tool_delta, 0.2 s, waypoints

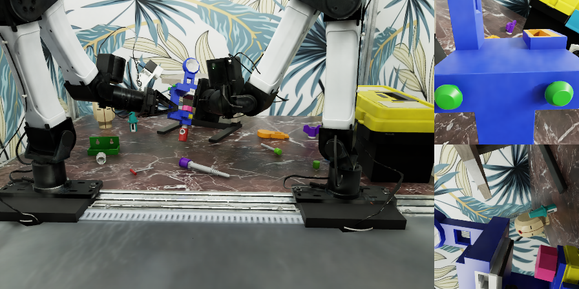R -53 188 925, -42 14 90, -19 95 -23, 0. L -124 217 938, 89 27 37, 45 -34 -83, 26. Camera 354, 0 32 95, 100 0 0

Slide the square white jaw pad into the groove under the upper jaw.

R492495515502497503500 L500500500500500500474
